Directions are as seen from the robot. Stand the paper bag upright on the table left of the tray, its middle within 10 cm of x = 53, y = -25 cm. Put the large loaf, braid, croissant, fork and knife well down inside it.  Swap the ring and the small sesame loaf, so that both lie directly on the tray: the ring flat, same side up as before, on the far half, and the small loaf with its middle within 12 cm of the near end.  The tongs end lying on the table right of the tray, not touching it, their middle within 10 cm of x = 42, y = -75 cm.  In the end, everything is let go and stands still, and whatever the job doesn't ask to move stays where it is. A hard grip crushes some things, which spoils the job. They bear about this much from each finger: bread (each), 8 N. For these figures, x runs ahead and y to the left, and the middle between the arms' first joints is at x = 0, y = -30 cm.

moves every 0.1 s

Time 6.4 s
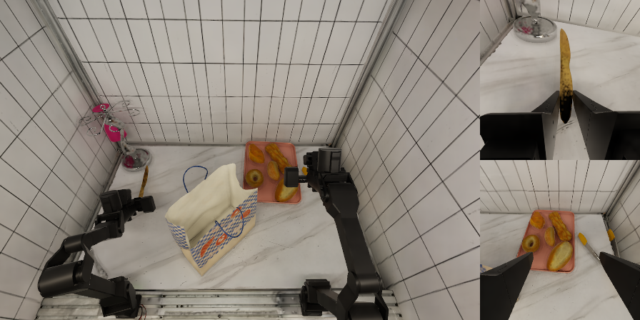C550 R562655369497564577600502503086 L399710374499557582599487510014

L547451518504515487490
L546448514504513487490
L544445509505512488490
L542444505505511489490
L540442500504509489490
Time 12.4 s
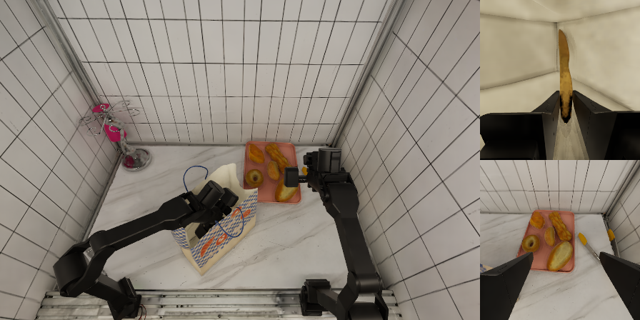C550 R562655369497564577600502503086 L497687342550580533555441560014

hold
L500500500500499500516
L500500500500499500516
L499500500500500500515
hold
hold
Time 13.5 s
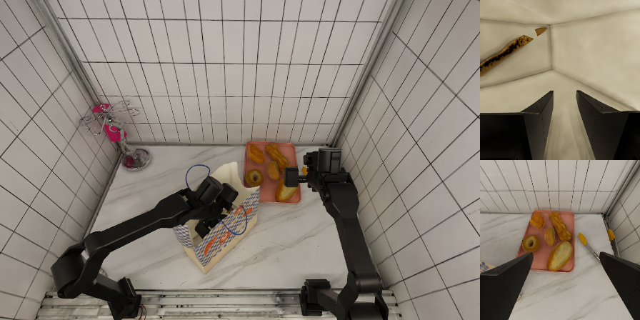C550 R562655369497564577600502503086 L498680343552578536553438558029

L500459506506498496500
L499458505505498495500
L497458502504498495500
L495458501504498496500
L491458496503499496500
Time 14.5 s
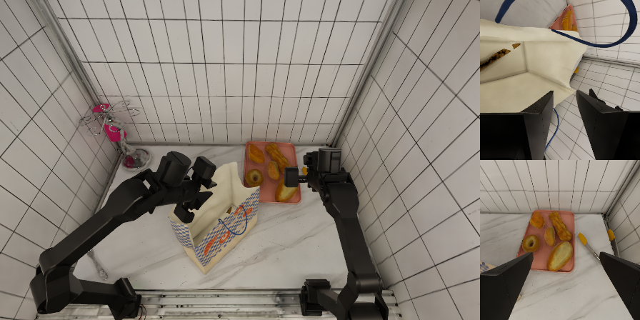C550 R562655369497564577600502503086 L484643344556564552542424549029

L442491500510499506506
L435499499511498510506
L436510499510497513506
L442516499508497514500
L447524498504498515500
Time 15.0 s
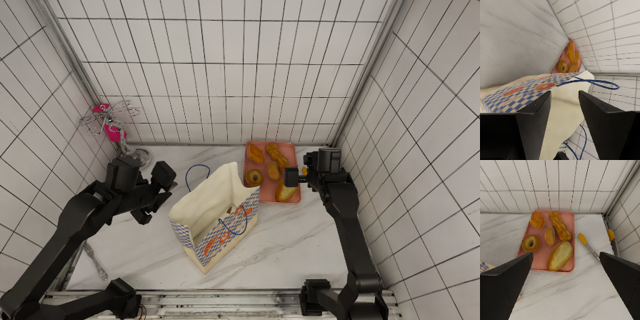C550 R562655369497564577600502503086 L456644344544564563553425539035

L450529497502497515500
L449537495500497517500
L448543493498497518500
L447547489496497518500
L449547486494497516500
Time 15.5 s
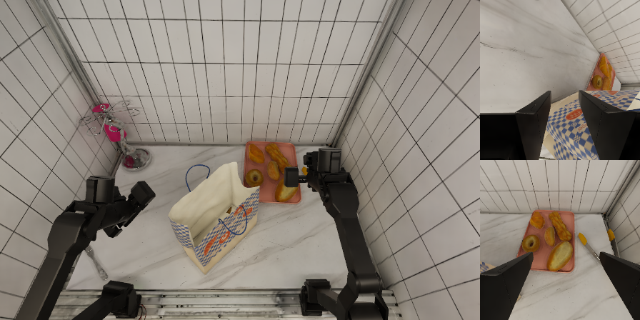C550 R562655369497564577600502503086 L427665340520575563571445544035

L450548482493496516500
L451548480494496515500
L453548476493497515500
L454547472493497515500
L456546468493496515500
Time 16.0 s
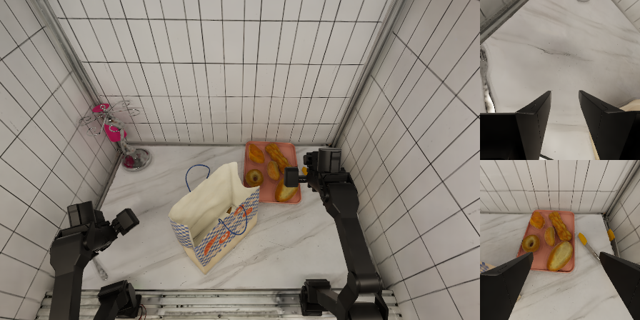C550 R562655369497564577600502503086 L403689328496584554579470553035

L457546466493495515500
L461544464492495514500
L464543462492494514500
L472537464492493511500
L478532467493493509500
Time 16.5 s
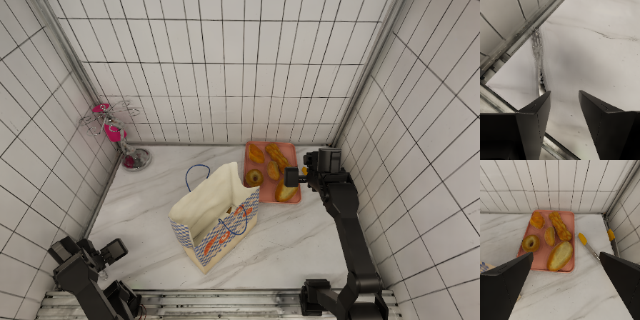C550 R562655369497564577600502503086 L385710310473587541577495563035

L485524474495493505500
L490520478496492503500
L496509489498495501500
L499503496
hold
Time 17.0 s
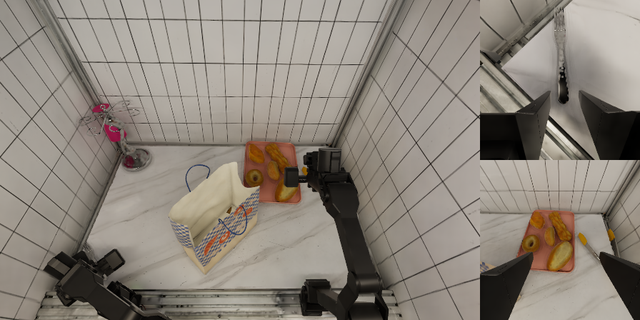C550 R562655369497564577600502503086 L382716302466587535572500569035

hold
hold
hold
L499501501
L497502502501500501500
L497503502
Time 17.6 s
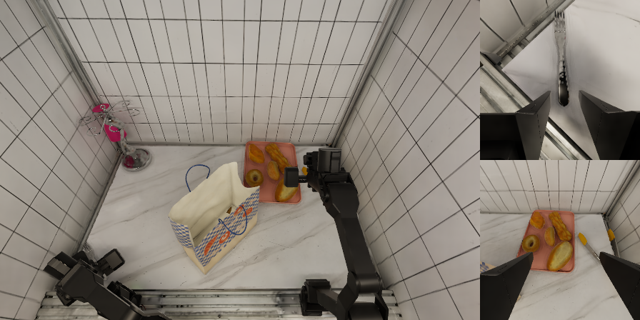C550 R562655369497564577600502503086 L381716303465587536572501569035

L497503502
L497502502500499500500
L496502502
L497503502501499500500
L497502502
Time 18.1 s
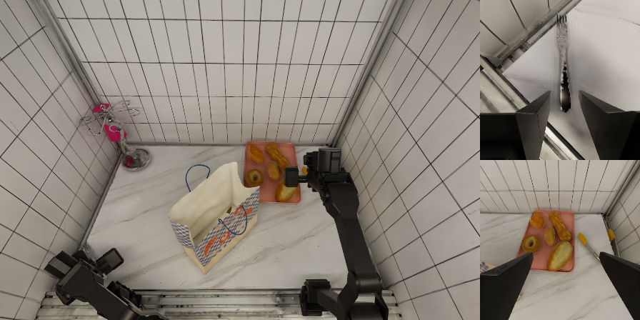C550 R562655369497564577600502503086 L379717304463586536571501570035

L497502502501499501500
L497503502
L497503501
L497502501500499500500
L497503501
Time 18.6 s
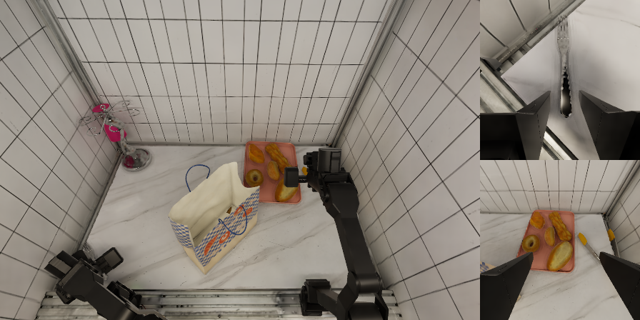C550 R562655369497564577600502503086 L378718305463585537571500571035

L497503502500499500500
L497502502501498501500
L497503502
L497503501
L498504501
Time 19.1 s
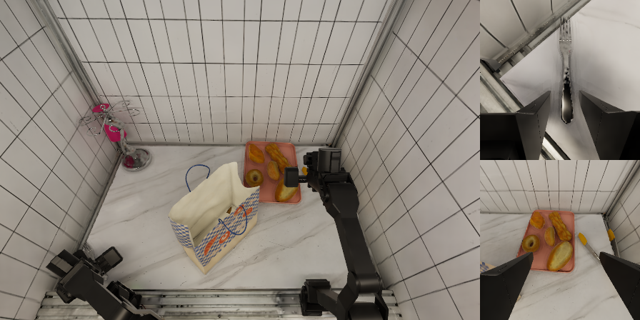C550 R562655369497564577600502503086 L376719306461584537569500572035

L499504501
L499504501
L498504501
L498504501
L498504501
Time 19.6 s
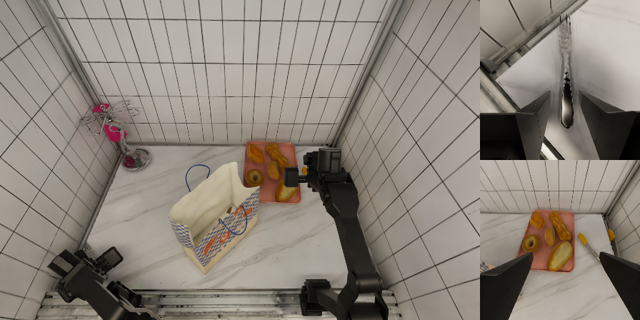C550 R562655369497564577600502503086 L376721307461584537570500572035

L499504501
L499504501
L500505500
L500503500
L500503500
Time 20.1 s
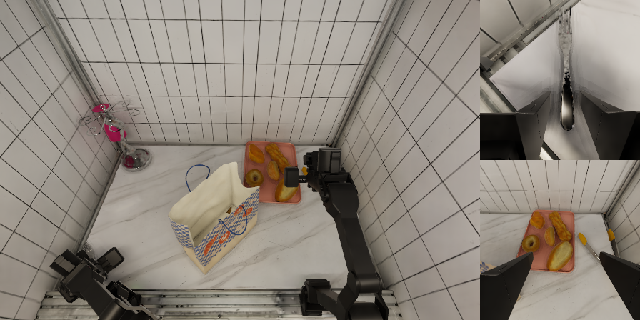C550 R562655369497564577600502503086 L376724307463585536570500572035

L500504500
L500504499
L499503500
L499504500
L500503500
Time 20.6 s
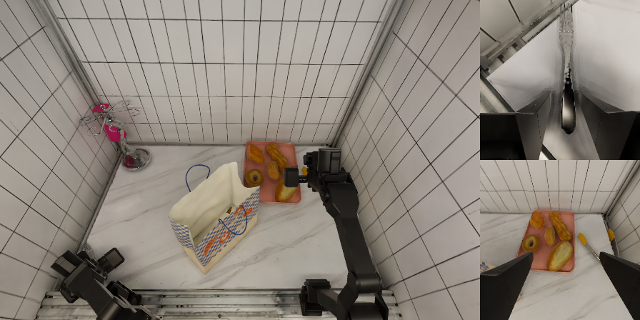C550 R562655369497564577600502503086 L376725307462585536569500572035

L501504499
L500500500
hold
hold
hold
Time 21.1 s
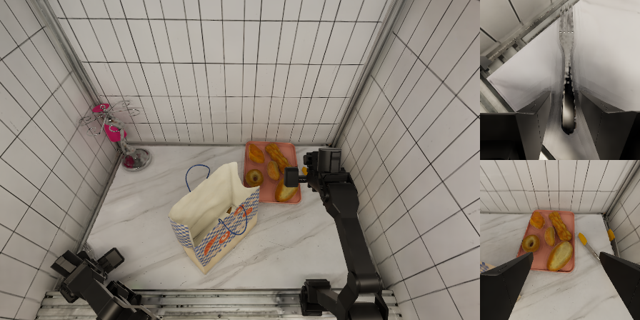C550 R562655369497564577600502503086 L375725307462585536569500572035

hold
L500500500500500500464
L500500500500500500464
L500501500500500500478
L500501500500500500488
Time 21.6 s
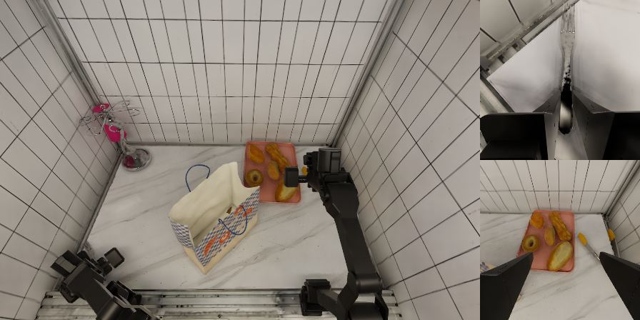C550 R562655369497564577600502503086 L375725307462585536569500572012

L500500500500500500488
L501500500500500500488
hold
hold
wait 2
L500494500
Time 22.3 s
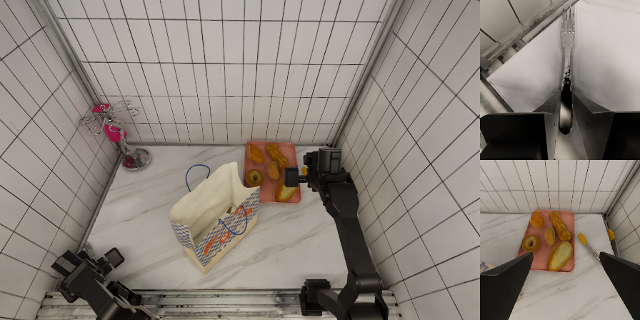C550 R562655369497564577600502503086 L376725307462585536569500572012

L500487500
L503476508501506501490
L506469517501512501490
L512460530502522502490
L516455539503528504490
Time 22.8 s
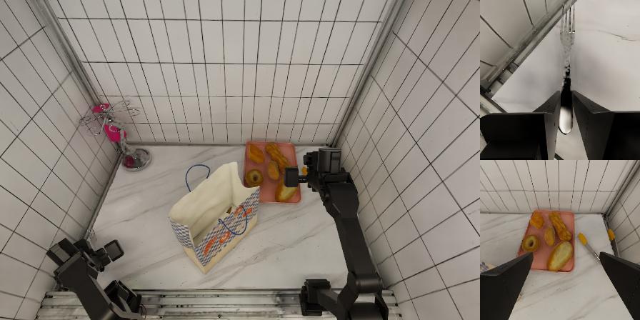C550 R562655369497564577600502503086 L379712315470584544583500556012

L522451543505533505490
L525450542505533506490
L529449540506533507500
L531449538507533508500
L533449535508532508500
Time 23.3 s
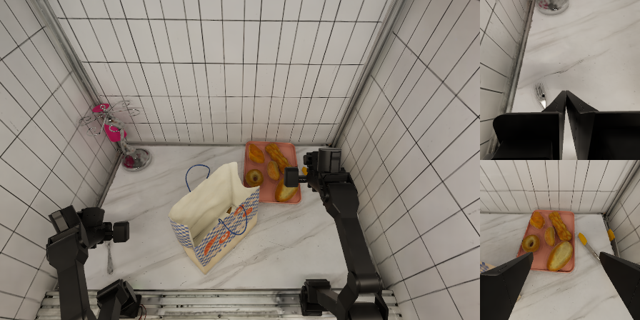C550 R562655369497564577600502503086 L393687335493577564600507502000

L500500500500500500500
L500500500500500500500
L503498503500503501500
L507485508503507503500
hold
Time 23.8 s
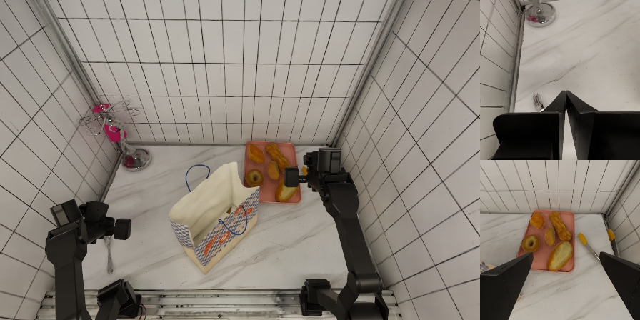C550 R562655369497564577600502503086 L395685337495576565600509496000

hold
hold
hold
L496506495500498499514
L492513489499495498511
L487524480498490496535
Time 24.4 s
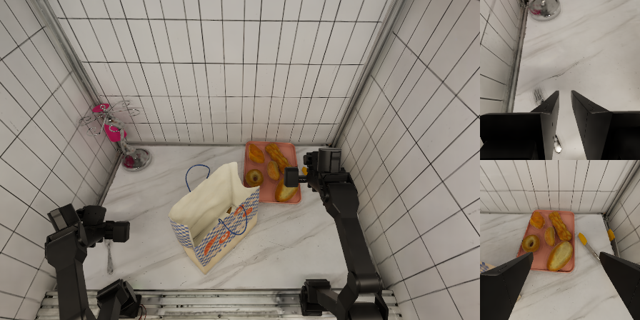C550 R562655369497564577600502503086 L393688334494577564600507500015

L484531475497487495521
L480538467498483494517
L478542462499480495500
L483541462498483497500
L490537465496487499500
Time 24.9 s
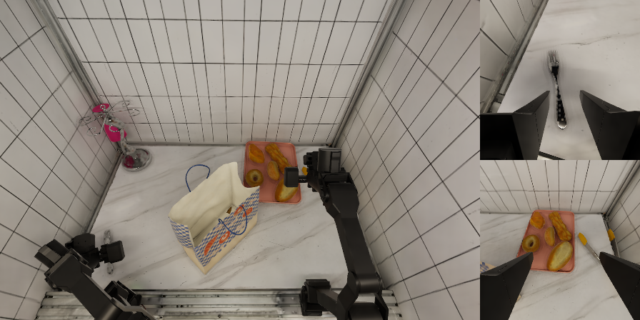C550 R562655369497564577600502503086 L384708316482580557595500531038

L499529473495494500500
L507524480494498499500
L506513490496500498500
L502505496
hold
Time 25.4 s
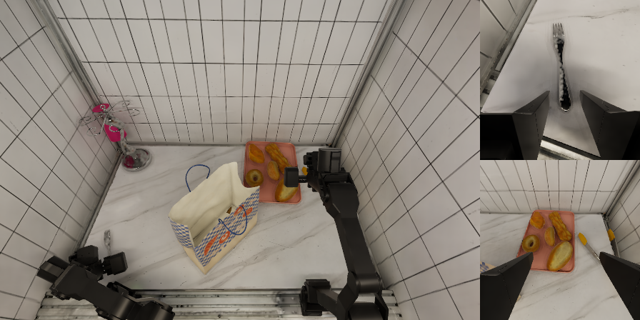C550 R562655369497564577600502503086 L385715310481583552594501534038

hold
hold
hold
L500502500500499500500
L500503500500498500500
L500504500499497500500
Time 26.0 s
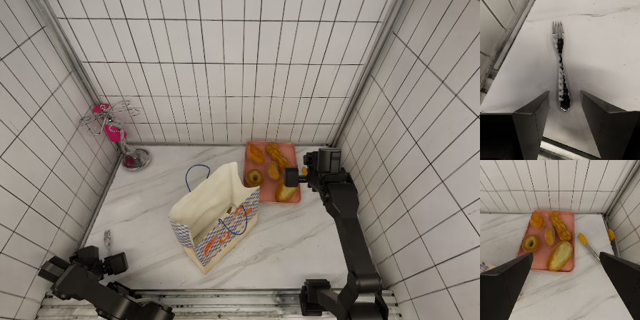C550 R562655369497564577600502503086 L385716310481584551594500535038

L500505500499497500500
L499505500499497500500
L499504500499497500500
L500504500499497499500
L500505499499497499500
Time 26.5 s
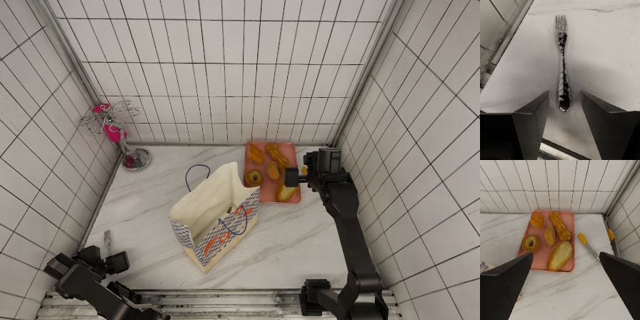C550 R562655369497564577600502503086 L385719310479585548592500540038

L500505499499497500500
L500504501
L499504502
L498504502
L499504501
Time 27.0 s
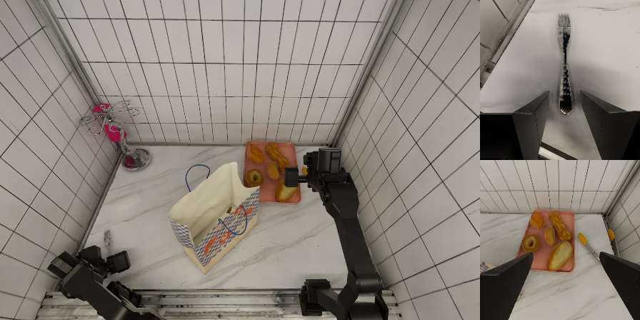C550 R562655369497564577600502503086 L384720310477585548591502541038

L499503501
L499504502
L499504502
L499504502
L500504501
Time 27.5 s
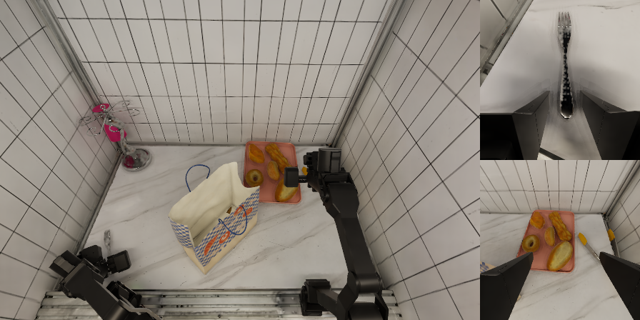C550 R562655369497564577600502503086 L384722311477585548591502541038

L500504500
L500503500
L500503500
L499504500
L500503500
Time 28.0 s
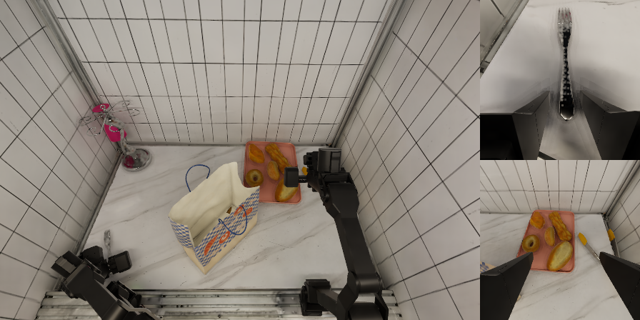C550 R562655369497564577600502503086 L384724311477585548591502542038

L500503500
L500504500
L500504499
L499503500
L500504500
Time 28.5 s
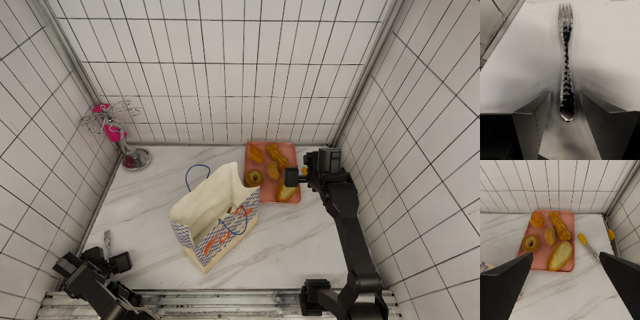C550 R562655369497564577600502503086 L384725311476585548591502542038

L500503501
L500504500
L500500500
L500500500500500500500
L501502499
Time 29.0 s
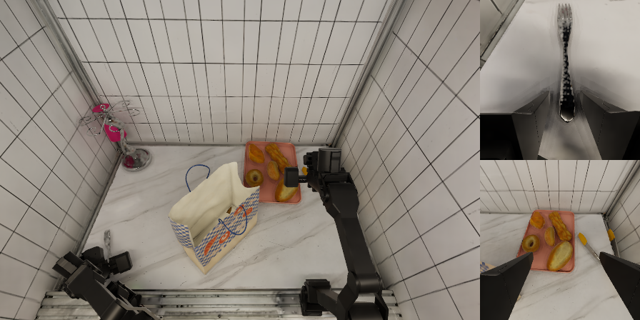C550 R562655369497564577600502503086 L384725311477585548591501542039

L500500500
hold
hold
hold
hold
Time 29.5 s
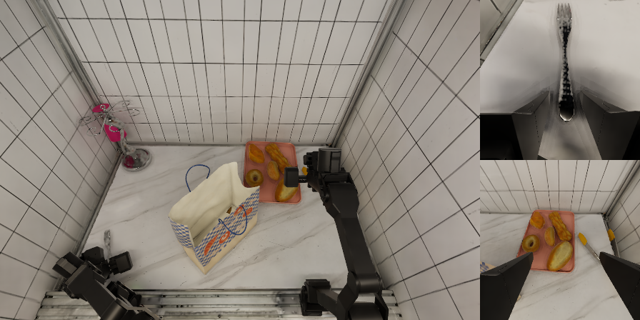C550 R562655369497564577600502503086 L384725311477585548591501542039

L500500499500500500461
L500500499500500500461
L500500500500500500476
L500500500500500500486
L500500500500500500486
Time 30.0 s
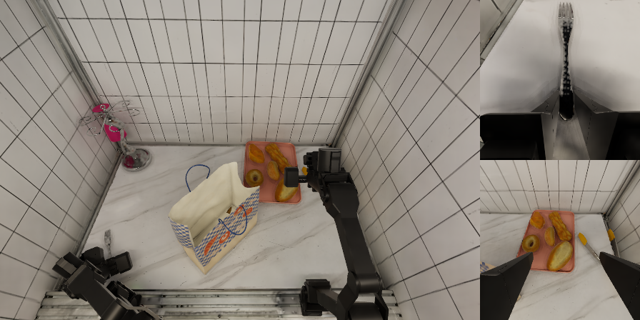C550 R562655369497564577600502503086 L384725311477585548591501542015

L500500500500500500486
L500494500
L500487500
L505475504500505500490
L510467509499509500490
L518457515499517500490
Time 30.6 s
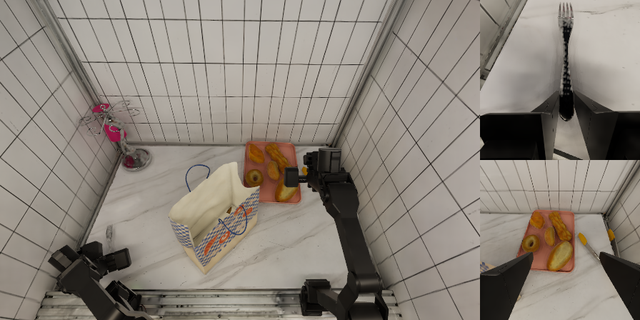C550 R562655369497564577600502503086 L388715313483586548594500533015

L525451518499523501490
L530446518500527502490
L533444516500528504490
L534443513502528505490
L535443511503529506490
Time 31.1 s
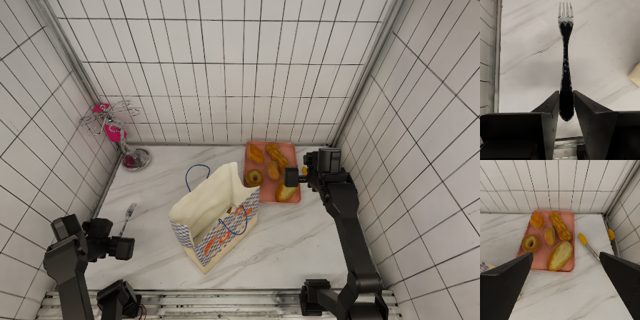C550 R562655369497564577600502503086 L403688321502585552599505487015

L535443508505529506490
L535443506506529507490
L535443502508528507490
L535443500509528507490
L535448499508528506490
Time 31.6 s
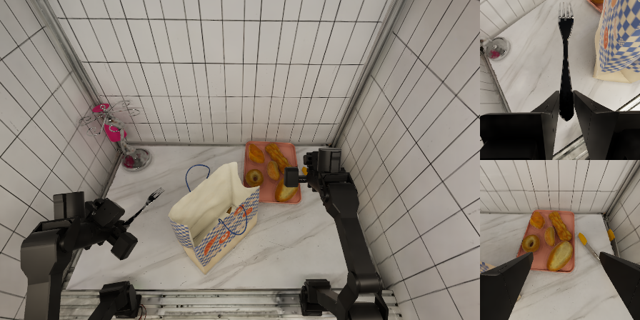C550 R562655369497564577600502503086 L421660322521580557579521443015

L536453498506527505490
L539462501503526503490
L541468505500525503490
L550478514496520501490
L556486520493515500490
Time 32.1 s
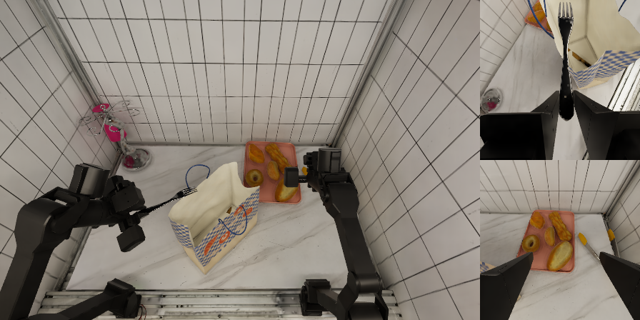C550 R562655369497564577600502503086 L443644326539581544548523415015

L561494520492509500490
L561499517492506499490
L555501509494503499490
L548503506494501499490
L538502501496501499490
